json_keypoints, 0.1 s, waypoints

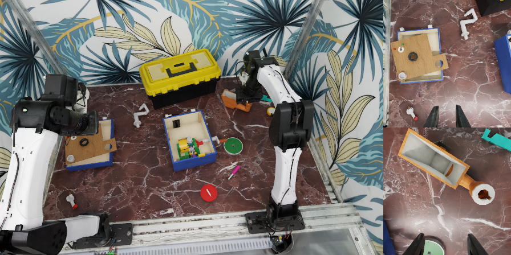R 469 -267 129, 20 7 -98, 1 -100 -7, 50. L 272 285 304, 47 1 -88, 0 -100 -1, 22. Camera -139 -7 882, 55 -3 -84, -8 -100 -1
{"right": {"points": [445.5, -275.9, 246.4, 468.7, -232.0, 131.6, 469.4, -301.9, 126.5]}, "left": {"points": [215.3, 283.5, 409.4, 272.0, 264.0, 303.3, 271.8, 306.0, 303.8]}}

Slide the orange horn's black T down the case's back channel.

{"right": {"points": [461.7, -289.3, 240.1, 498.2, -261.1, 123.9, 477.5, -328.0, 122.3]}, "left": {"points": [215.0, 283.8, 409.3, 271.8, 264.6, 303.4, 271.8, 305.6, 303.9]}}
